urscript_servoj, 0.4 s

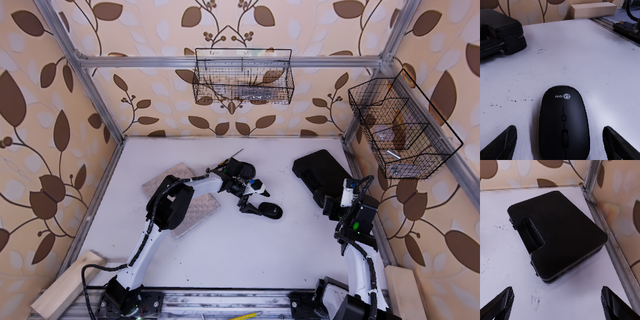R joints -24 55 26 -3 -13 -9, 301 -395 143, 85 -12 -52, -14 -99 0, 85. L joints -36 145 105 -19 65 55, 345 -133 37, -37 -86 -37, -92 39 1, 82. Camera -127 -54 893, 63 1 -77, 0 -100 -1
servoj([-0.4131, 0.9540, 0.4498, -0.0482, -0.2217, -0.1546]) # right
rq_move(22) # right
servoj([-0.6338, 2.5383, 1.8397, -0.3354, 1.1383, 0.9683]) # left
rq_move(29) # left

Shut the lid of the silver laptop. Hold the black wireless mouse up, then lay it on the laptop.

rq_move(19) # right
servoj([-0.6685, 2.5587, 1.7886, -0.1967, 1.1139, 0.8794]) # left
